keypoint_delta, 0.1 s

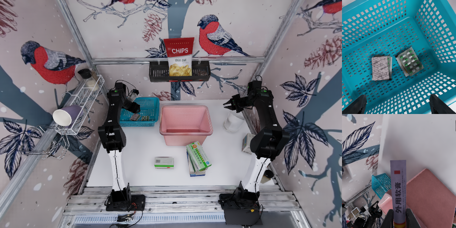R 346 638 614, -55 70 45, 30 68 -67, 14. L -263 718 662, 21 89 41, 88 1 -47, 77. Camera 886, 0 76 65, 100 0 0

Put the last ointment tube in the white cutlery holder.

R518490500513494517499488519 L500500500496500502504500498
